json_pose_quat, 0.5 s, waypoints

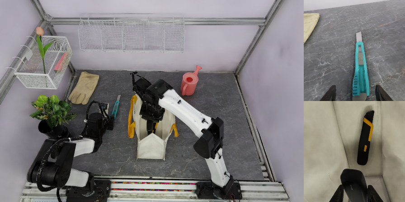R 280 21 185, 3 12 -99, -20 -97 -13, 32. L 360 256 72, 87 -7 -50, -13 -99 -8, 52. Camera -106 6 921, 55 1 -83, 2 -100 0
{"right": {"position": [0.280, 0.021, 0.185], "rotation": [0.063, -0.993, 0.102, -0.011], "gripper": 0.032}, "left": {"position": [0.360, 0.256, 0.072], "rotation": [0.004, -0.862, 0.076, -0.502], "gripper": 0.052}}

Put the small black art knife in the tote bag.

{"right": {"position": [0.271, 0.021, 0.117], "rotation": [0.014, -0.994, 0.104, 0.042], "gripper": 0.000}, "left": {"position": [0.360, 0.252, 0.079], "rotation": [-0.020, -0.846, 0.042, -0.531]}}
